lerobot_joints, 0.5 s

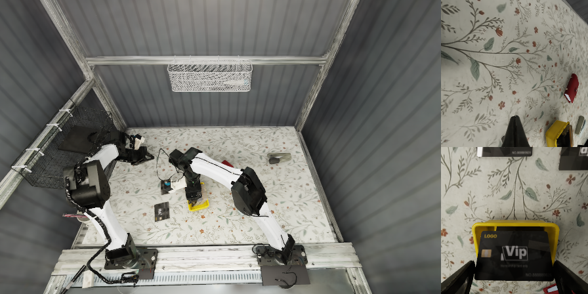R joints 53 129 118 -76 -6 -49, 254 67 98, -7 10 -99, 97 22 -4, 85. L joints 12 114 83 -39 39 -2, 450 296 99, 39 -56 -73, -2 -80 60, 0. Camera -124 -59 886, 63 -1 -78, -2 -100 -1
{"right_j1.pos": 52.9, "right_j2.pos": 129.3, "right_j3.pos": 117.9, "right_j4.pos": -75.7, "right_j5.pos": -5.9, "right_j6.pos": -49.4, "right_grip.pos": 88, "left_j1.pos": 12.3, "left_j2.pos": 113.7, "left_j3.pos": 82.7, "left_j4.pos": -39.0, "left_j5.pos": 38.8, "left_j6.pos": -1.7, "left_grip.pos": 0}

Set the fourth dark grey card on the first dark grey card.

{"right_j1.pos": 47.5, "right_j2.pos": 136.9, "right_j3.pos": 125.2, "right_j4.pos": -60.9, "right_j5.pos": -23.6, "right_j6.pos": -52.2, "right_grip.pos": 86, "left_j1.pos": 12.3, "left_j2.pos": 113.7, "left_j3.pos": 82.7, "left_j4.pos": -39.0, "left_j5.pos": 38.8, "left_j6.pos": -1.7, "left_grip.pos": 0}
